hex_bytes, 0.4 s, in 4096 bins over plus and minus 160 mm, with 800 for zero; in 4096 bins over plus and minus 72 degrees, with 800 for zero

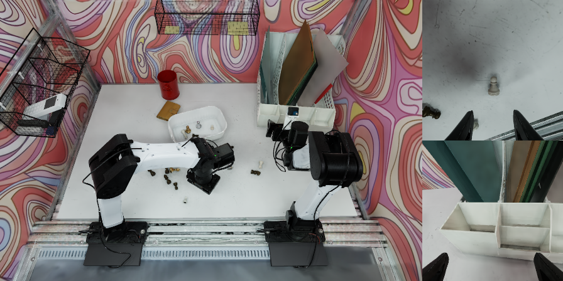R 276 782 610, -6 32 94, 99 11 3, 90. L -36 825 347, -2 100 0, 84 2 -55, 45. Camera 879, -1 83 56, 100 1 0

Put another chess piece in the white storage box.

8008008008008008000007D57D09968157EE8017BC
